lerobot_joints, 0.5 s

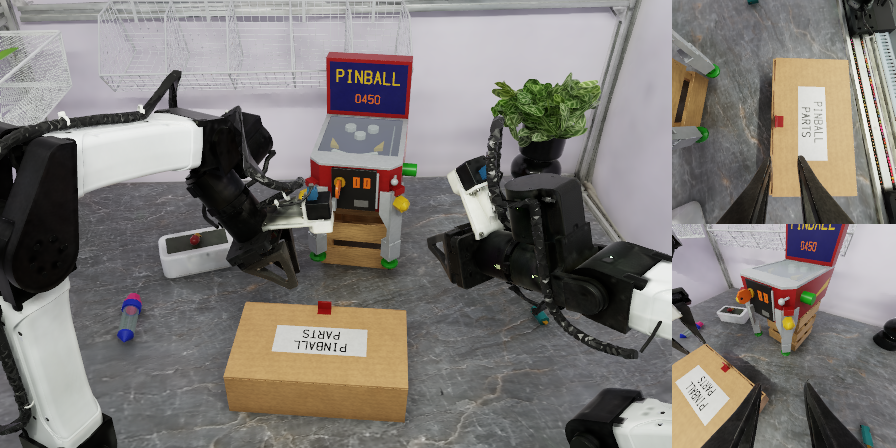R joints 37 40 29 -12 8 3, 252 -152 209, 82 43 -38, 46 -89 0, 44. L joints -29 95 78 -60 29 64, 260 63 150, -8 -52 -85, -99 12 2, 25. Camera -357 22 678, 81 -3 -58, -4 -100 0
{"right_j1.pos": 36.7, "right_j2.pos": 39.9, "right_j3.pos": 29.5, "right_j4.pos": -12.0, "right_j5.pos": 8.0, "right_j6.pos": 2.8, "right_grip.pos": 49, "left_j1.pos": -29.1, "left_j2.pos": 94.7, "left_j3.pos": 77.9, "left_j4.pos": -59.9, "left_j5.pos": 29.3, "left_j6.pos": 63.6, "left_grip.pos": 28}

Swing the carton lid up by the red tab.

{"right_j1.pos": 36.7, "right_j2.pos": 39.9, "right_j3.pos": 29.5, "right_j4.pos": -12.0, "right_j5.pos": 8.0, "right_j6.pos": 2.8, "right_grip.pos": 49, "left_j1.pos": -31.3, "left_j2.pos": 98.7, "left_j3.pos": 76.7, "left_j4.pos": -53.3, "left_j5.pos": 28.2, "left_j6.pos": 62.1, "left_grip.pos": 27}
